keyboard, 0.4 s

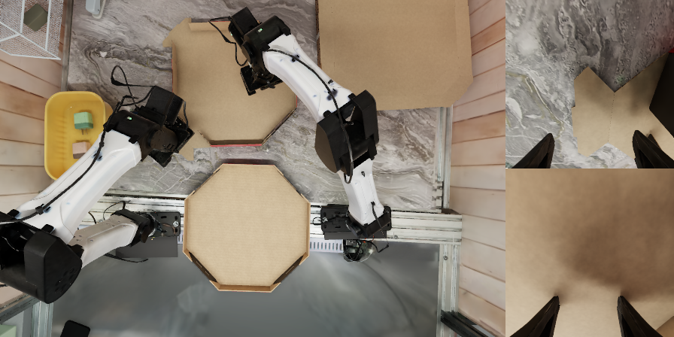R 25 724 257, 1 100 0, 92 -1 38, 59. L -216 705 82, 0 100 2, 66 -2 75, 74. Camera 739, 0 100 2, 100 0 0

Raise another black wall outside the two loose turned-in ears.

L> f12 w1 z2
